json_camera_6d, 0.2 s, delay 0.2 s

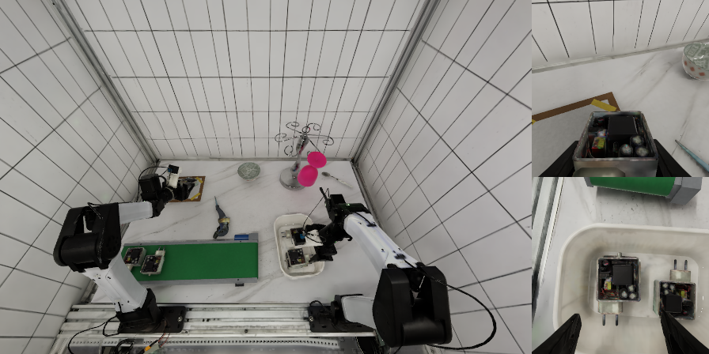R 153 257 694, -47 63 62, -17 -76 63, 77. L -364 33 890, 32 -33 89, 94 23 -25, 59. Camera 800, 0 -65 -76
{"right": {"position": [0.153, 0.257, 0.694], "rotation": [-0.865, -0.194, -0.462, -0.168, -0.756, 0.633], "gripper": 0.077}, "left": {"position": [-0.364, 0.033, 0.890], "rotation": [0.126, -0.916, -0.382, 0.941, 0.232, -0.248], "gripper": 0.059}}

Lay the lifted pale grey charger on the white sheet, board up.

{"right": {"position": [0.155, 0.261, 0.693], "rotation": [-0.870, -0.195, -0.453, -0.168, -0.746, 0.644], "gripper": 0.078}, "left": {"position": [-0.409, 0.000, 0.923], "rotation": [0.060, -0.917, -0.394, 0.986, 0.115, -0.119], "gripper": 0.045}}
